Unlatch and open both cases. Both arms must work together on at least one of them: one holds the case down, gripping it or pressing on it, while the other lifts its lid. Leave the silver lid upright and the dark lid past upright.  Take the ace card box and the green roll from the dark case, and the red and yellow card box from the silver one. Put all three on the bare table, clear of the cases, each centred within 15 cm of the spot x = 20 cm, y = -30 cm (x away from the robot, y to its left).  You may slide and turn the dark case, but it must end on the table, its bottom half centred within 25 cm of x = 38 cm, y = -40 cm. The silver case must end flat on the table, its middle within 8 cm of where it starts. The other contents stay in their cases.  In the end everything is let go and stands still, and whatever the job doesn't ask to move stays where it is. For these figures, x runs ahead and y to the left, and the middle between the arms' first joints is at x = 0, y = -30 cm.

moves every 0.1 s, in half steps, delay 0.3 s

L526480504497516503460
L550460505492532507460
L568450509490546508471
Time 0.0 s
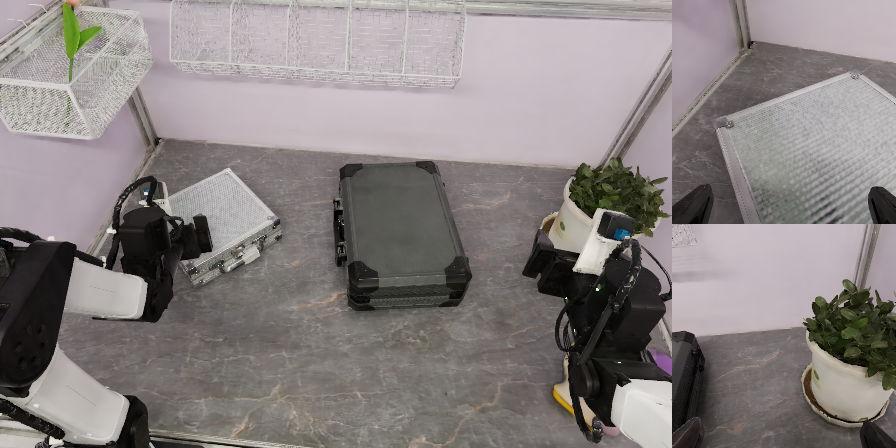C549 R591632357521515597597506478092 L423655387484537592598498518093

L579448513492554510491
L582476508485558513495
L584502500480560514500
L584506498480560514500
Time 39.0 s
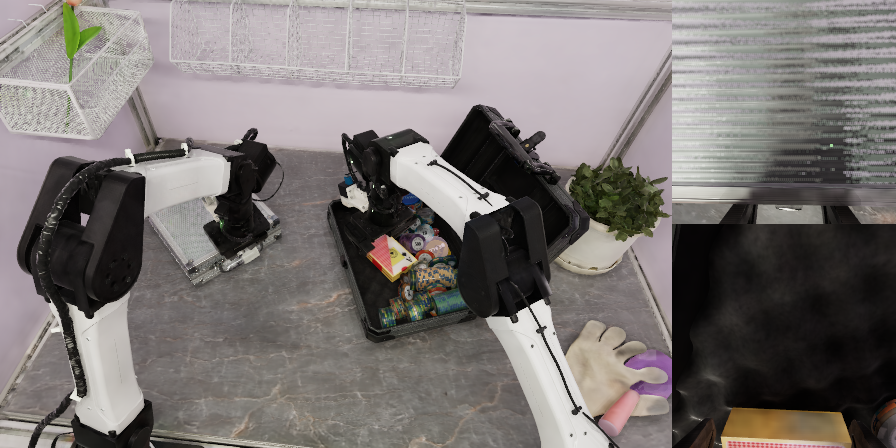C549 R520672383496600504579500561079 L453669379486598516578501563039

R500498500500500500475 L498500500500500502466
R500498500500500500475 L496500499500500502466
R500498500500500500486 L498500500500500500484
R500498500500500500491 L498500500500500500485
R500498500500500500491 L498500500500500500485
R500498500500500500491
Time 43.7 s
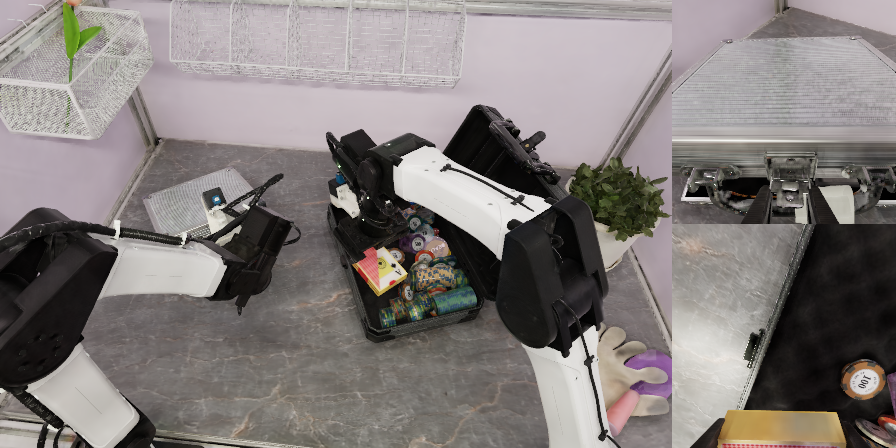C549 R512659366491599513583500555064 L446655379455550574586504550022

R472472432505516505490 L486434515461512489490
R470474432507514506490 L484440519459512491490
R468478431507514506490 L483446523457512490490
R467478437507512508490 L482454525459512491490
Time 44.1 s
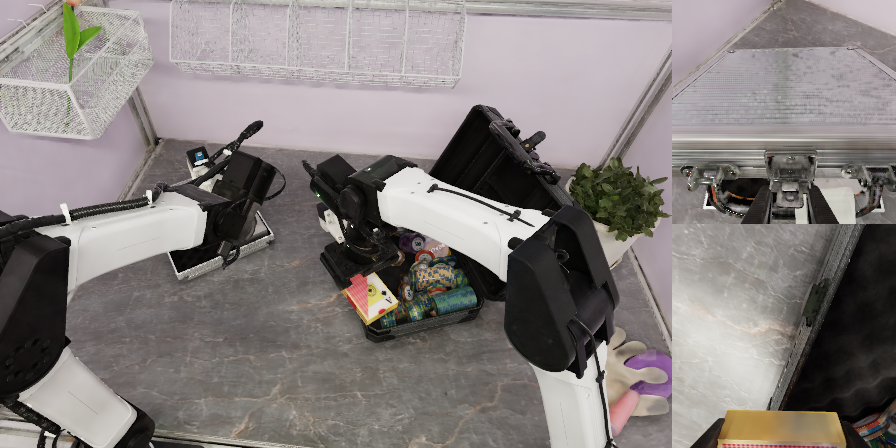C549 R506659352494599511585500552064 L442642385460563566586502551022

R469488446507510508490 L481462529463512492490
R475498456505508507490 L481466531467510491490
R478506460505506505490 L480466536469508491490
R484500472505506505490 L486476526475508492490
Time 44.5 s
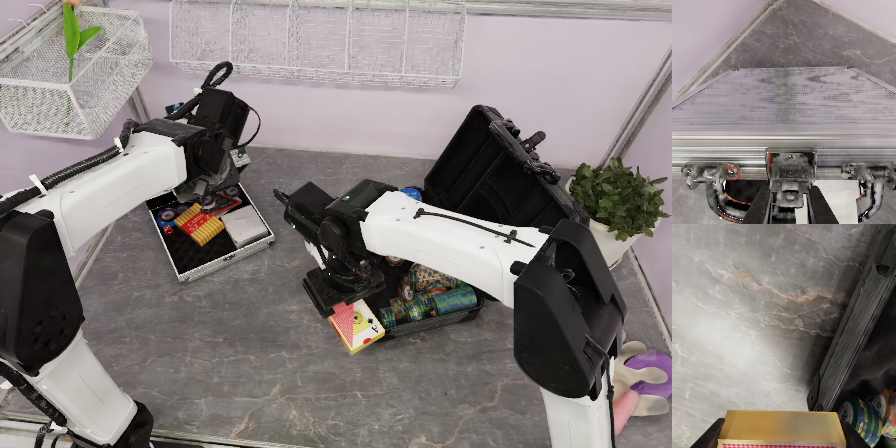C549 R500659340494599510587500550064 L438631393465574557586501551022

R485520476503504505490 L487484520473508492490
R488540479499504504490 L486490515467508491490
R495536487 L490494508473508494490
R496538491500504502490 L492492517482508496490
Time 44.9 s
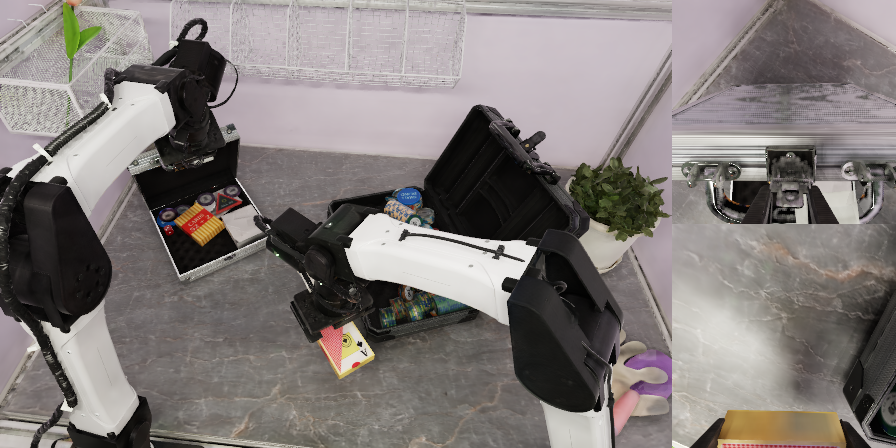C549 R497663333495599509587500549064 L433625401468580550586501551022

R495538493498502502490 L499494514489508495490
R498544491 L496488526493506494490
R500542490496500499490 L498488528495506497490
R500536490 L503488525497504495490
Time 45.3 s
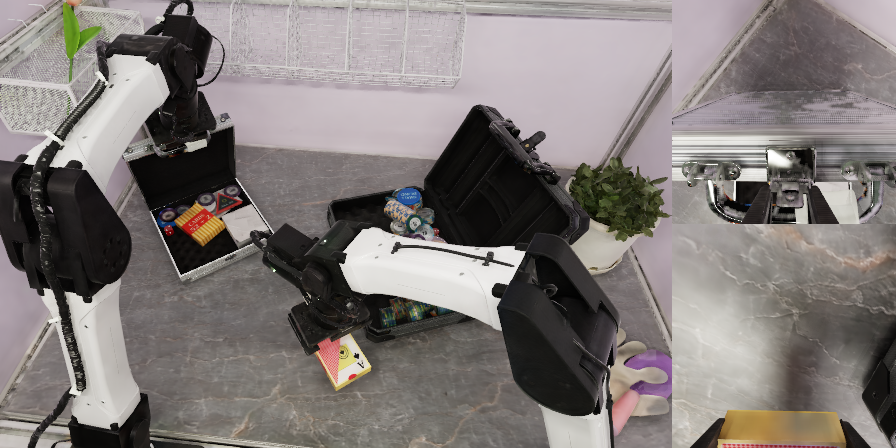C549 R496668331495599509588500548064 L430622407471584545586501552022

R498522491 L509492514499506496490
R499522494498500500490 L514496503499506496490
R501524494 L516496500499506496490
R503528495 L516496500498506498490
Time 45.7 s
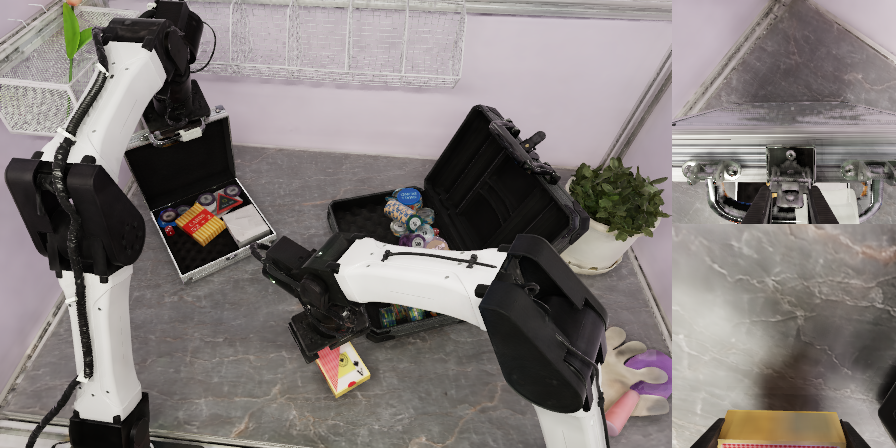C549 R496673330497600508588499548064 L427621412471585544585501553022

R503522495 L516496500499506496490
R505520495 L516496500499506496490
R506522493498500500490 L516496500498506498490
R508526492 L515496499500506498490
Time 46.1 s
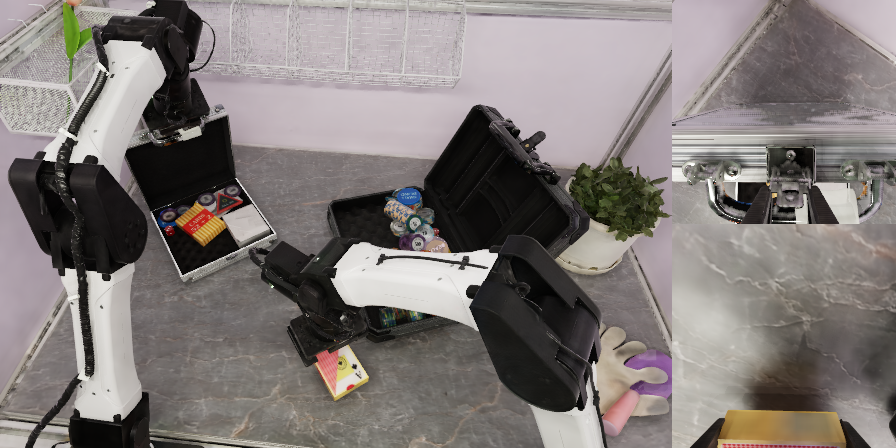C549 R496675330497600507587499548064 L427621412471585544585501553022

R508522492 L510496500
R506516493 L508496500
R503510495 L508496500
R503508495 L508496500
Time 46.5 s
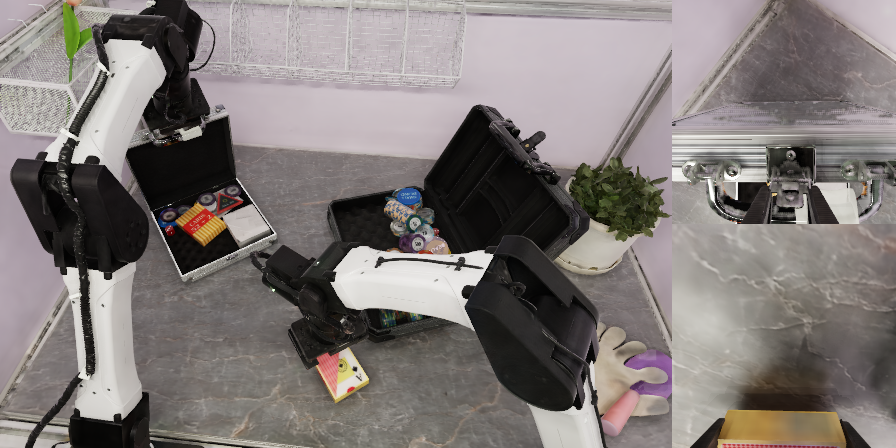C549 R496678330498600507587499548064 L427621412472586543585501552022

R503508495 L506496499
R503508495 L506496499
R503506495 L504498499
R503504497 L504496499
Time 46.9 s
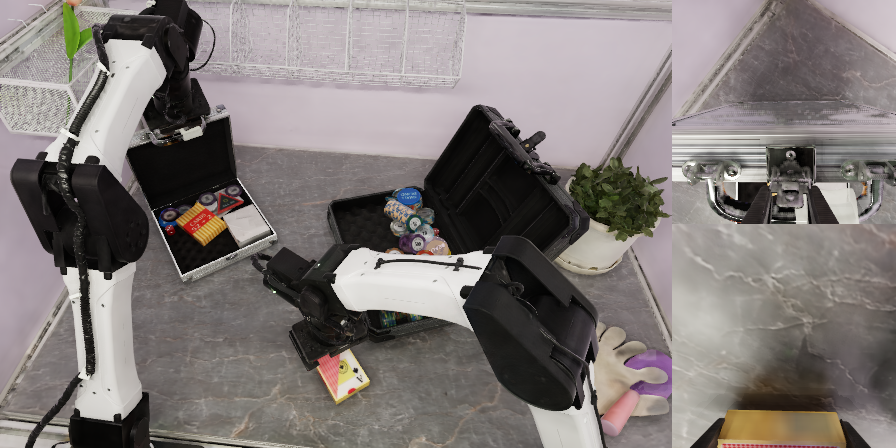C549 R496678330497600507587499548064 L428621412472586544586501551022

L504496499
L502496498
R498496500 L502496498
R498496500
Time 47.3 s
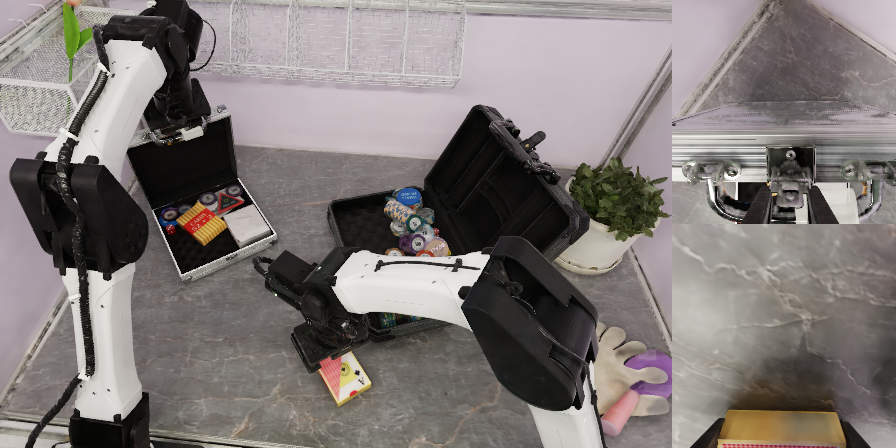C549 R497679329498600507587498549064 L428621412473585544586501551022

hold
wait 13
R500498500500500500514 L500498500500500500525
R500500500500500500513 L500498500500500500525
R500470500503500503510 L498498500500500500519
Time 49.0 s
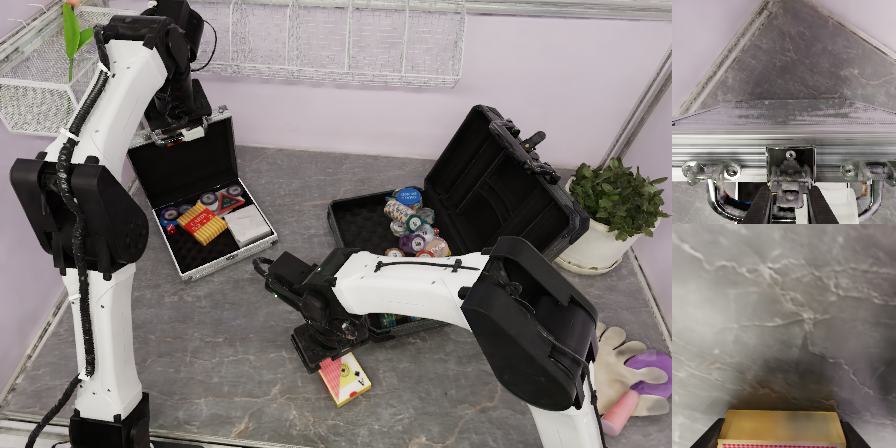C549 R497679329498600507587499548064 L428621412473586544586501550022

R500440500507500504500 L491504502
R500432500507500504500 L487510501
R507422504507492504500 L495496497503498507500
R518420512508486502500 L498484491506498510500
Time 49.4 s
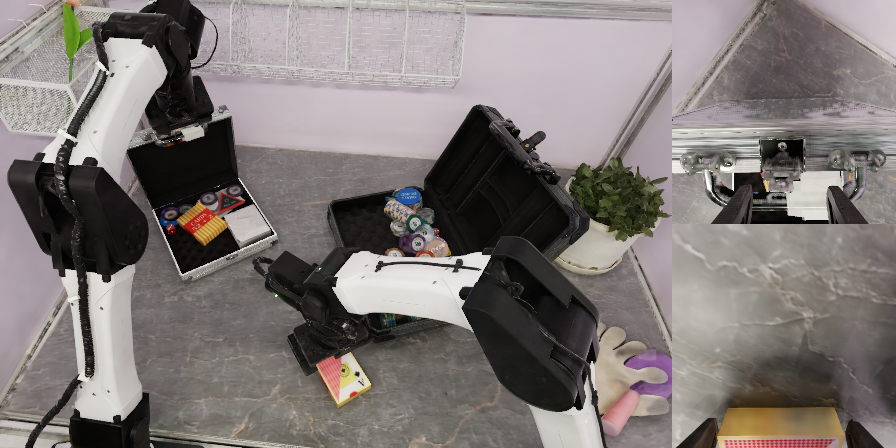C549 R497677329497600507587499549076 L430619411475585546587499549046

R524434511506484499500 L499478487508498510500
R540444521502470498500 L503482476513498513500
R555456531500458498500 L509492469517496514500
R568464536498448498500 L513512460521496517500
